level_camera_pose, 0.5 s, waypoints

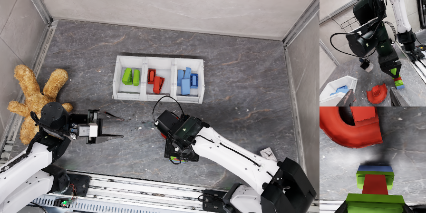R 83 795 161, -2 100 -1, 99 2 -13, 63. L -112 656 210, 100 0 -7, -7 42 -90, 48. Camera 878, 1 92 39, 100 -2 0
R521699290498600499599502487063 L472664302600500493493542410048

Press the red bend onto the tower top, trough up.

R521696290498600499599502488090 L472664302600500493493542409048
